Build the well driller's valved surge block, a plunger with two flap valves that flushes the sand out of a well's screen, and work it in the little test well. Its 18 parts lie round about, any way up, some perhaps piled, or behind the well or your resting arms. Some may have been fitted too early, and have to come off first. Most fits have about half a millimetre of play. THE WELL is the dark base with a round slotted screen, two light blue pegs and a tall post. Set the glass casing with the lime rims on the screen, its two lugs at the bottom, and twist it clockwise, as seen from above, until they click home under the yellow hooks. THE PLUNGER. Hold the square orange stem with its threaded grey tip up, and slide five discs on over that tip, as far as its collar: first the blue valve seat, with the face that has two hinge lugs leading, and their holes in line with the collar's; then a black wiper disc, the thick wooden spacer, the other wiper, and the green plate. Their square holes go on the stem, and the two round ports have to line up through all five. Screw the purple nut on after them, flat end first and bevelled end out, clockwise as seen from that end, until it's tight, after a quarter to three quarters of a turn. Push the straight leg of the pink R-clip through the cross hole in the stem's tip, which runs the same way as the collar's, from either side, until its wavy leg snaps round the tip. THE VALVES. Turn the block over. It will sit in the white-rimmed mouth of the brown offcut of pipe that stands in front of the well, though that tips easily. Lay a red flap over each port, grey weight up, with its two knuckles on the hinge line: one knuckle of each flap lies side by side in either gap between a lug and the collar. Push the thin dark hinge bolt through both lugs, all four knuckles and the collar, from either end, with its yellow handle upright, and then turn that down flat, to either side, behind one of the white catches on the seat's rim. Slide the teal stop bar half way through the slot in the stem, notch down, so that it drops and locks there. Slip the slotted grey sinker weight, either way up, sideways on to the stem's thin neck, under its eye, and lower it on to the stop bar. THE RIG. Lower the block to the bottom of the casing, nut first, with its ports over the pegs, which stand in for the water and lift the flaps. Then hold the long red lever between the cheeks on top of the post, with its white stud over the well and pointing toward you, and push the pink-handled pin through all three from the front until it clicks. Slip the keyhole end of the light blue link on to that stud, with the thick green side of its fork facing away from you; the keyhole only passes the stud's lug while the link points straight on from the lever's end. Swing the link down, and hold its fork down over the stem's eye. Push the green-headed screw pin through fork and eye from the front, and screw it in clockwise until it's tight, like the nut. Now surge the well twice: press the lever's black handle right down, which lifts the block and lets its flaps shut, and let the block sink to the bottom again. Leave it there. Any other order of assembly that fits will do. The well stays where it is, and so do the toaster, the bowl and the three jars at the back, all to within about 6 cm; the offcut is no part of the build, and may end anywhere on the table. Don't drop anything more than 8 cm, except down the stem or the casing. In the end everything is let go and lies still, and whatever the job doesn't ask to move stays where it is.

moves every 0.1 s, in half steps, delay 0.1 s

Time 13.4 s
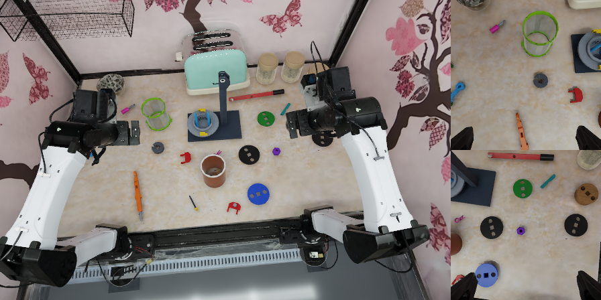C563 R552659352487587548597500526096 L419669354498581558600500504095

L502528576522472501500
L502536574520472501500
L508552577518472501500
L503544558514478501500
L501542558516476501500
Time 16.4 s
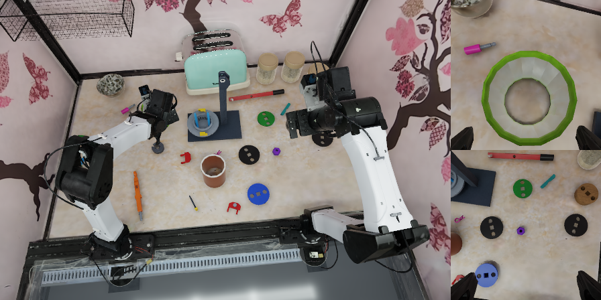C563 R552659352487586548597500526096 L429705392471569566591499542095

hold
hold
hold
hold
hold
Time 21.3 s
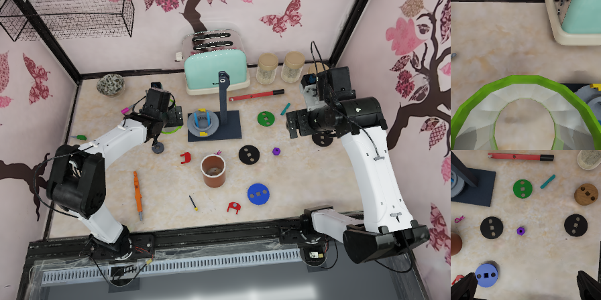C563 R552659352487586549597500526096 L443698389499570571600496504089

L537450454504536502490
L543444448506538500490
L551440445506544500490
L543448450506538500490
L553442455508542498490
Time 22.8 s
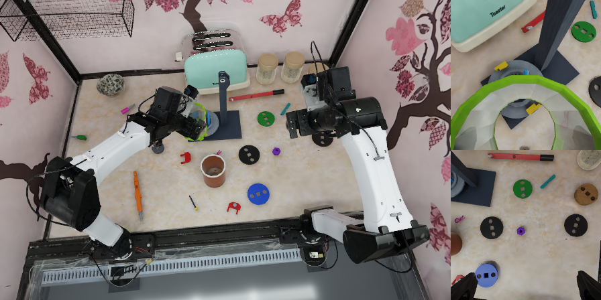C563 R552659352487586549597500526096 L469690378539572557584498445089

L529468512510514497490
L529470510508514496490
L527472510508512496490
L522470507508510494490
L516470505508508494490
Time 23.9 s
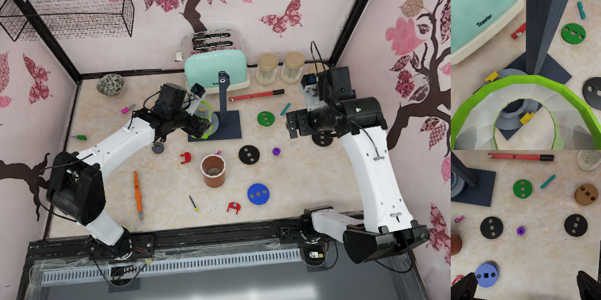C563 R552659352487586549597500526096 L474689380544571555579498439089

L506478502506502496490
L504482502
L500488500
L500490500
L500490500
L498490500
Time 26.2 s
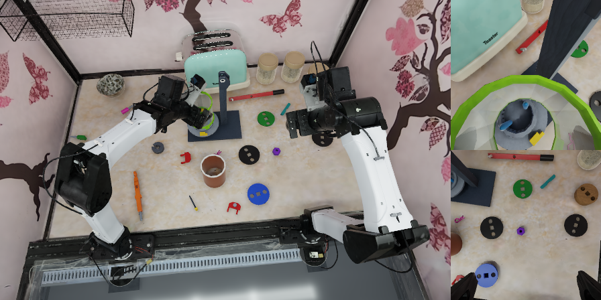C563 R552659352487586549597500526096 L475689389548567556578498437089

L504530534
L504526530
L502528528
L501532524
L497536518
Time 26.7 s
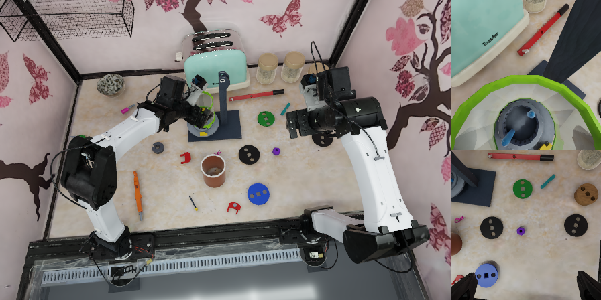C563 R552659352487586549597500526096 L475692393549566557577498436089

L495542514
L495546510
L494552508494498504490
L494554506494498504490
L494546506494498504490
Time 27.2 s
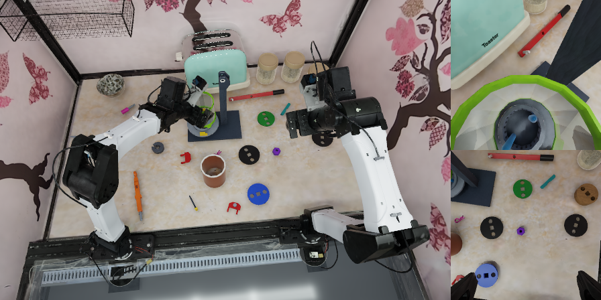C563 R552659352487586549597500526096 L476694393549565558577498436089

L494540508494498504490
L496534508494498502490
L494534508494498502490
L494532508
L494534508
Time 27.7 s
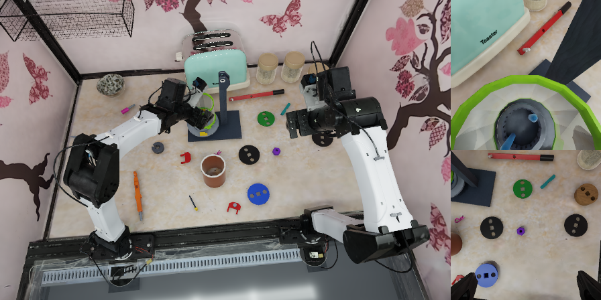C563 R552659352487586549597500526096 L476696393549565557577498436089

L494530506
L496518504
L498504502
hold
L502496500
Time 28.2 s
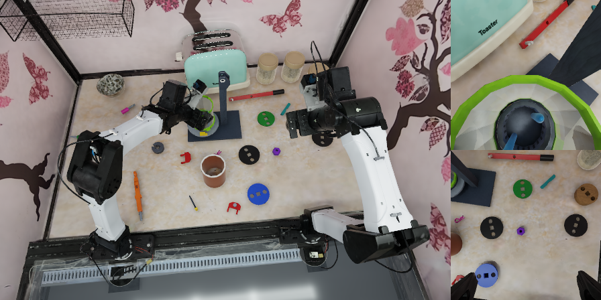C563 R552659352487586549597500526096 L475700394548568556577497437089

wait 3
L500502500
L498506502
L498508502
L496508500
L496510498
L498512496
L498510496
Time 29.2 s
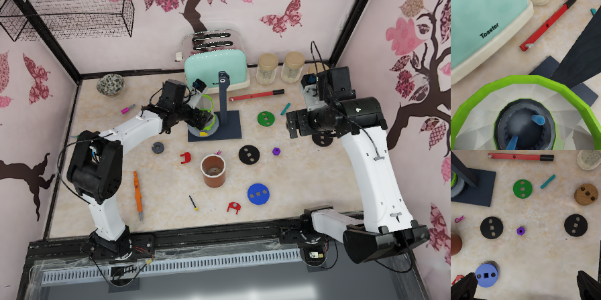C563 R552659352487586549597500526096 L475700395549567557577497437089

L498510496
L498510498
L498508498
L500506500
hold
hold
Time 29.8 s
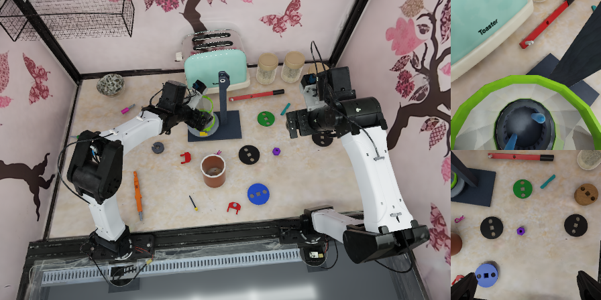C563 R552659352487586549597500526096 L475701394548567556577497437089

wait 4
L500500500
L500504500
L500506502
L498510500
L498514500
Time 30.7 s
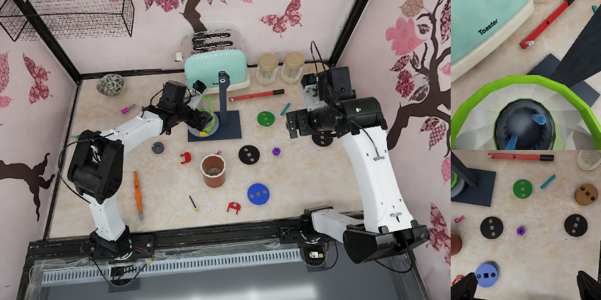C563 R552659352487586549597500526096 L475701395548567556577497437089

L498516498
L498512498
L498508500
L498504500
hold
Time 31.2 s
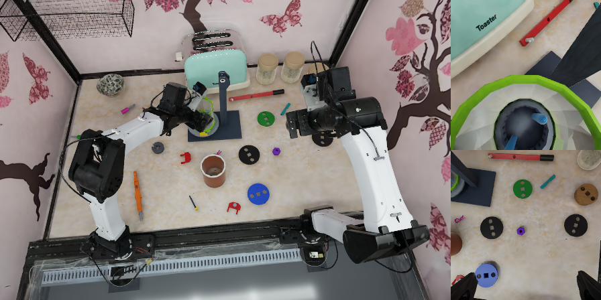C563 R552659352487586549597500526096 L474703394548567556577497437089

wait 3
L500506500
L500510500
L502510498500508500490
L502508496500516500490
L502504496500522502490
L504504496500524502490
L504504496500524504490
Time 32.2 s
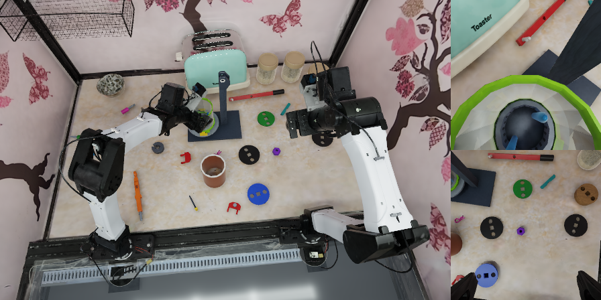C563 R552659352487586549597500526096 L474704394553566553573497431089

L504504496498526504490
L504506496498526504490
L502506496498526504490
L502506496500526504490
L502504496498528504490
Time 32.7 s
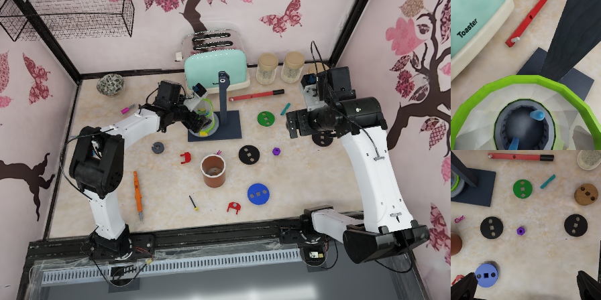C563 R552659352487586549597500526096 L475704394560566545562497422089

L502506496498526504490
L502506494498528504490
L502506494498526504490
L502506494498526504490
L502504496500526504490
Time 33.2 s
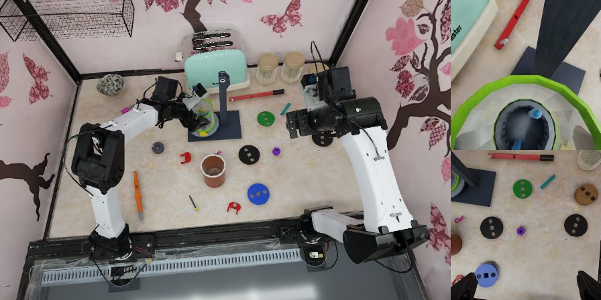C563 R552659352487586549597500526096 L475704394565566537552497414089

L500504498500526504490
L500504498500520504490
L500504498500514504490
L500504496500510502490
L500504496500510502490
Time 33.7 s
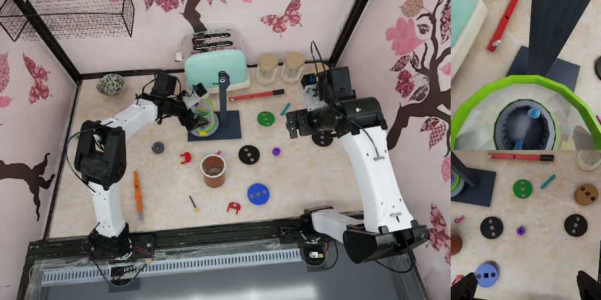C563 R552659352487586549597500526096 L475704395568567531544497410089

L502504494500508502490
L500504494500508502490
L500504494500508502490
L502504494500508502490
L502504494500506502490
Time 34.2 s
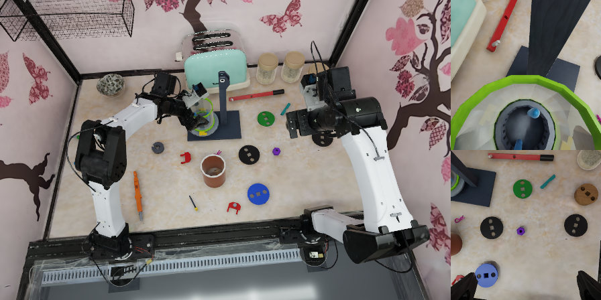C563 R552659352487586549597500526096 L475704395568567530543497410089

L502504492
L502504492
L502504492
L502504492
L502504492500502502514
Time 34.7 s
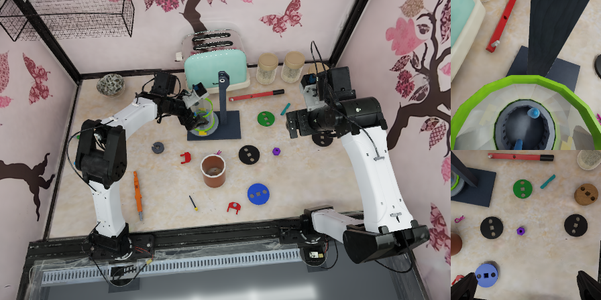C563 R552659352487586549597500526096 L475704395568567530542498409089

L502504492500502502507
L500504494500502500507
L498502496494494498500
L498502498492490498500
L500502498490490497500
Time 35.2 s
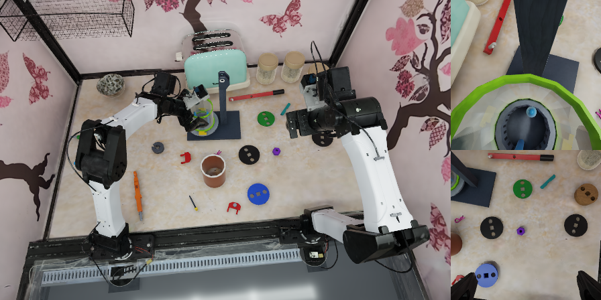C563 R552659352487586549597500526096 L475704394569567529537502407095

L485488489490492497500
L469472484492492498500
L459458476494496500500
L450440471496496500500
L447424475
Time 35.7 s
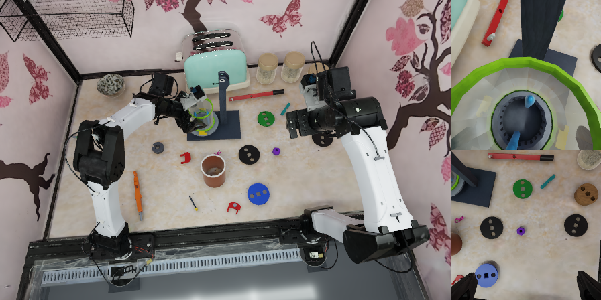C563 R552659352487586549597500526096 L472705392568568527540497408095

L449418477
L465436486506500498500
L480454493506500498500
L492464498508502498500
L496468500506502498500
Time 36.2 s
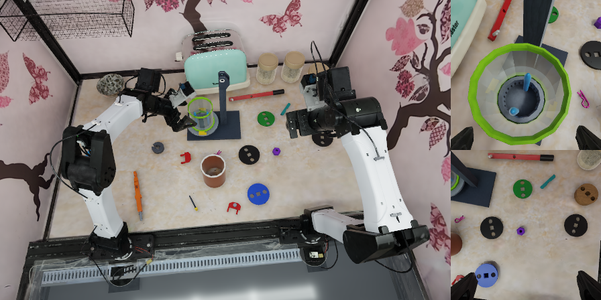C563 R552659352487586549597500526096 L465697389568569527541495409095

L496468502508500498500
L496468504508500498500
L496468506508500498500
L496474506508500498500
L496484506
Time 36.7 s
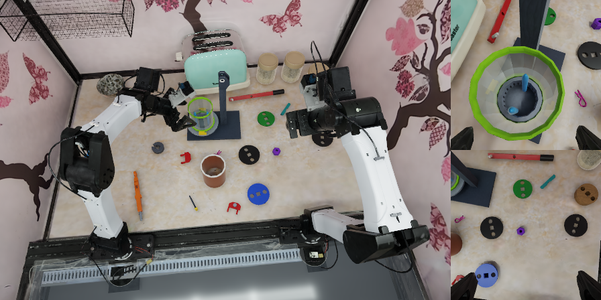C563 R552659352487586549597500526096 L465695389568568527540496408095

L498492506
L500496504
L502496504
L502496504
L502496504
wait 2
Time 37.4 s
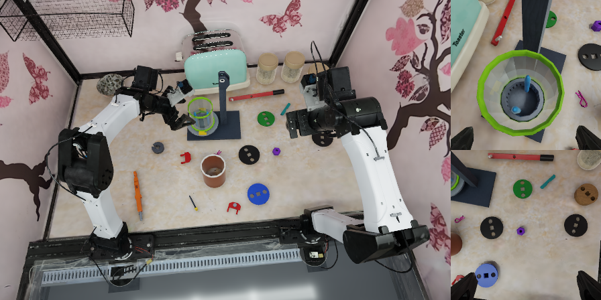C563 R552659352487586549597500526096 L464693389568567528540498408095

hold
L483510483492486504460
L464520466485472509460
L447528449479458513460
L437536444475452517474
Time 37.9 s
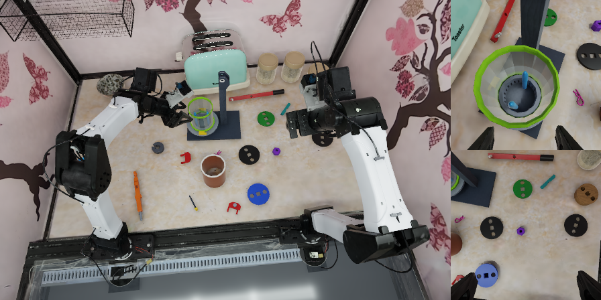C563 R552659352487586549597500526096 L463694386566569529544495411052

L435540446473448516482
L433546446471448516495
L431550442469446516500
L431550440469446516500
L432550436467446516500
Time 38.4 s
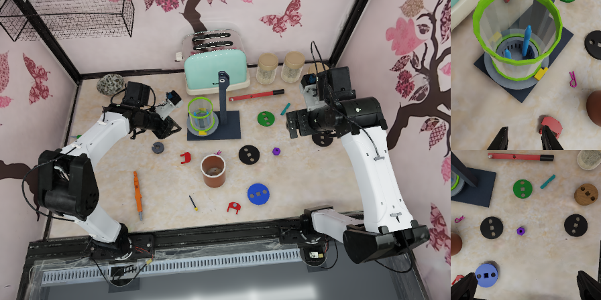C563 R552659352487586549597500526096 L453697374553577535567488426030

L432552432465446516500
L430552430465446518500
L428554426463446518500
L428554424463446518500
L426554422463446518500
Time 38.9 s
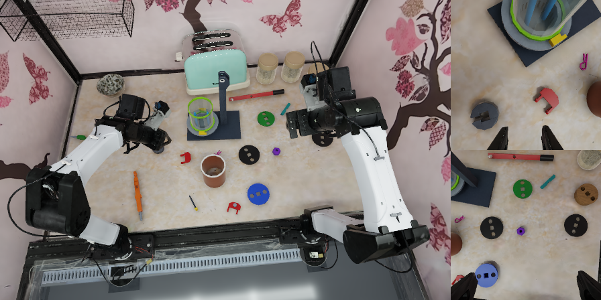C563 R552659352487586549597500526096 L443701363538586535585483450030

L426554420463448520500
L427554418463448520500
L427552416463448520500
L427552414463448520500
L427550412463448520500
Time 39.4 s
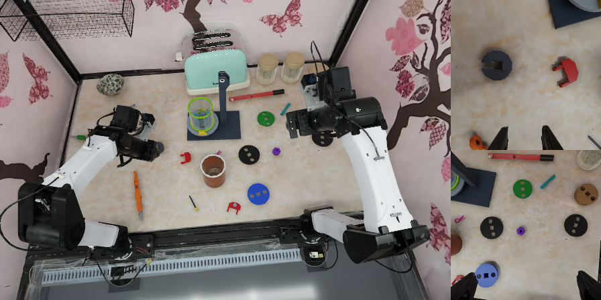C563 R552659352487586549597500526096 L432706351523593529596483478030

L427550412463448520500
L444542429469460518500
L448538433471464518500
L452536435471468516500
L450536433471468516500
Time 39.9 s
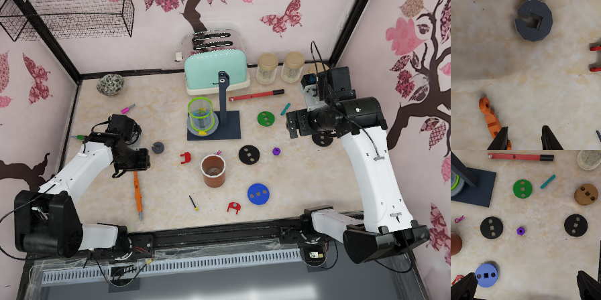C563 R552659352487586549597500526096 L424711341512597520599487505030

L457532441475474515500
L463530444477478515500
L465528448479480515500
L465526448479480513500
L467526450479482513500
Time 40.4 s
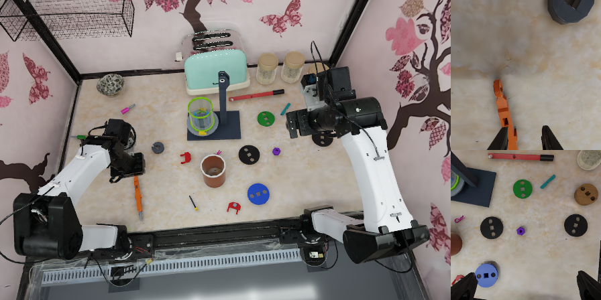C563 R552659352487586549597500526096 L420712336508599515598490516030

L469526452479482513500
L471526452479484513500
L469526450479484513500
L471524454481486513500
L474522458483490513500
